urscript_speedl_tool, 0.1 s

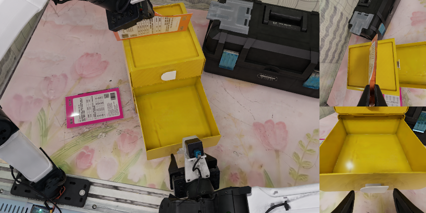R 68 632 204, -20 45 87, 97 0 22, 61. L -22 376 414, 52 75 41, 18 37 -91, 9. Camera 744, 1 88 48, 100 -1 0

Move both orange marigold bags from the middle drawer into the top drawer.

speedl(in_tool([0.000, 0.000, 0.000, 0.00, 0.00, 0.00]), a=5) # right
rq_move(84) # right
speedl(in_tool([0.002, -0.004, -0.007, 0.00, 0.03, 0.01]), a=5) # left
rq_move(242) # left
